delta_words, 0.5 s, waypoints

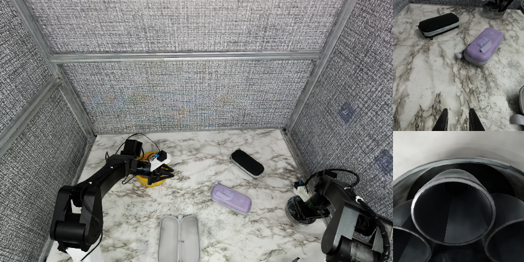R 450 828 309, 0 100 -1, 99 1 14, 57. L -104 721 447, 89 45 12, 14 -2 -99, 21. Camera 864, 0 72 69, 100 -1 0

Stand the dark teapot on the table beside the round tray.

R left 2 up 64 away 3 tipaway 0 close 11 L right 0 tipaway 0 open 1
